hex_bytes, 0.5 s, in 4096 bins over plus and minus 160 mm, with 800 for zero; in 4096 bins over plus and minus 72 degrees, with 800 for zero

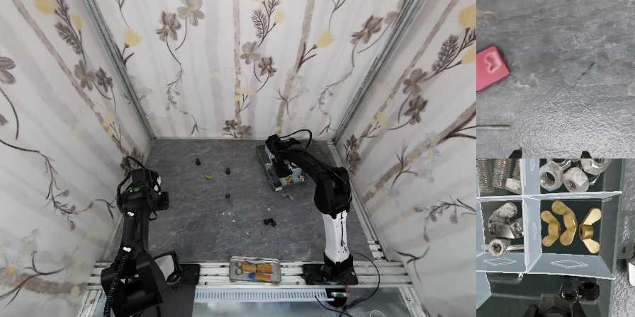R 230 788 553, 21 96 19, 28 12 -95, 20. L -308 747 366, -6 93 37, 98 -1 17, 40. Camera 884, 1 77 63, 100 -2 0

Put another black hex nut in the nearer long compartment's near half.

77384C9F976281A7D5FFF800800800800800800951
